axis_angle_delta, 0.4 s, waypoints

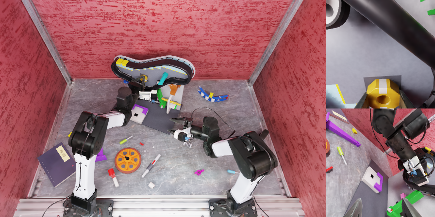R 333 -46 154, 36 93 -10, 62 -15 77, 51. L 570 99 200, 92 -38 1, 3 4 -100, 37. Camera -132 21 962, 57 -3 -82, -1 -100 3

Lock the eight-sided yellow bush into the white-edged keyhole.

right position: 0.0 0.0 0.0; rotation: -0.97 -0.16 0.17 0.3; gripper: 5.1
left rotation: 0.99 0.14 0.03 0.4; gripper: 5.2
